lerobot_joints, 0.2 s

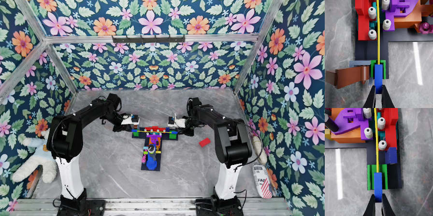R joints 11 109 75 -45 -29 -71, 360 -151 61, 5 50 -86, 100 -8 1, 10. L joints -14 118 88 -54 30 80, 379 126 63, -4 -51 -86, -100 9 -1, 10. Camera -119 -67 883, 62 1 -78, 0 -100 -1
{"right_j1.pos": 11.2, "right_j2.pos": 109.2, "right_j3.pos": 74.6, "right_j4.pos": -44.5, "right_j5.pos": -28.7, "right_j6.pos": -71.5, "right_grip.pos": 10, "left_j1.pos": -13.6, "left_j2.pos": 118.1, "left_j3.pos": 88.3, "left_j4.pos": -53.5, "left_j5.pos": 30.4, "left_j6.pos": 79.6, "left_grip.pos": 10}

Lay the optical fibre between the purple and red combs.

{"right_j1.pos": 11.2, "right_j2.pos": 109.4, "right_j3.pos": 75.1, "right_j4.pos": -45.7, "right_j5.pos": -28.2, "right_j6.pos": -71.0, "right_grip.pos": 0, "left_j1.pos": -13.7, "left_j2.pos": 118.4, "left_j3.pos": 88.7, "left_j4.pos": -53.9, "left_j5.pos": 29.8, "left_j6.pos": 79.9, "left_grip.pos": 0}
